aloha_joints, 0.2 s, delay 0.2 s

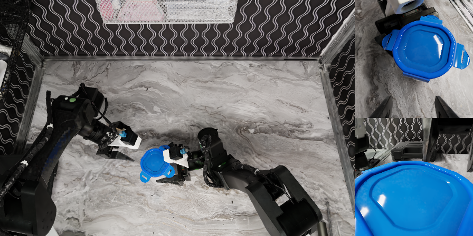R joints 32 116 52 39 -65 -22, 282 52 93, -16 97 -18, 99 16 -4, 77. L joints -9 112 92 -78 47 102, 319 128 146, -21 -70 -68, -96 29 0, 53. Camera 79 -23 911, 41 2 -91, 1 -100 -2
[-0.155, 1.953, 1.604, -1.367, 0.822, 1.776, 0.57, 0.559, 2.033, 0.910, 0.672, -1.139, -0.377, 0.82]

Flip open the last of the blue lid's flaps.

[-0.179, 2.098, 1.695, -1.548, 0.935, 2.018, 0.58, 0.531, 2.095, 1.063, 0.362, -1.321, -0.649, 0.39]
